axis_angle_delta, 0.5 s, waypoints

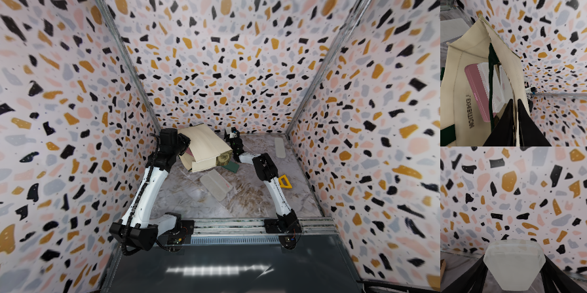R 628 -28 173, 97 18 17, 18 -98 2, 74. L 359 232 356, 87 -18 -45, 30 -52 80, 5. Camera -131 66 885, 64 -2 -77, -1 -100 1

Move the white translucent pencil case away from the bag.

right position: -8.8 -3.2 -8.9; rotation: -0.18 0.98 -0.03 25.6; gripper: 7.1
left position: 0.0 0.0 0.0; gripper: 0.0
